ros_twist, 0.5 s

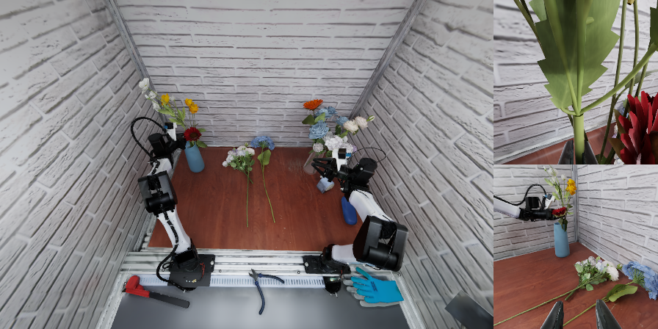R 353 -243 310, 46 89 0, 89 -46 -2, 22. L 585 398 263, 88 -47 -6, -46 -87 18, 5. Camera -131 64 894, 63 0 -78, 1 -100 1

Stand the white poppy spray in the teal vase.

right_twist: {linear: {x: 0.000, y: 0.000, z: 0.000}, angular: {x: 0.00, y: 0.00, z: 0.00}}
right_gripper: {position: 0.022}
left_twist: {linear: {x: 0.001, y: -0.001, z: 0.000}, angular: {x: 0.00, y: 0.00, z: 0.00}}
left_gripper: {position: 0.000}
